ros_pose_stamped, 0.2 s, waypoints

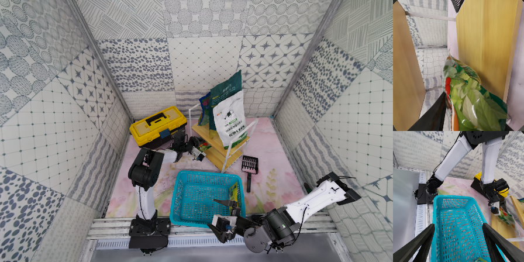R 10 4 241, 46 81 -36, 87 -33 36, 84. L 432 25 107, 45 -82 -36, -18 32 -93, 45. Camera -107 66 894, 63 -1 -78, -3 -100 -1
right_pose: {position: {x: 0.0105, y: 0.0040, z: 0.2413}, orientation: {x: -0.616, y: -0.547, z: -0.536, w: 0.184}}
right_gripper: {position: 0.0835}
left_pose: {position: {x: 0.4323, y: 0.0255, z: 0.1073}, orientation: {x: -0.206, y: 0.799, z: -0.548, w: 0.139}}
left_gripper: {position: 0.0453}

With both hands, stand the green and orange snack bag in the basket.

right_pose: {position: {x: 0.0103, y: 0.0060, z: 0.2470}, orientation: {x: -0.615, y: -0.537, z: -0.545, w: 0.190}}
right_gripper: {position: 0.0846}
left_pose: {position: {x: 0.4335, y: 0.0257, z: 0.1062}, orientation: {x: -0.208, y: 0.800, z: -0.545, w: 0.139}}
left_gripper: {position: 0.0033}
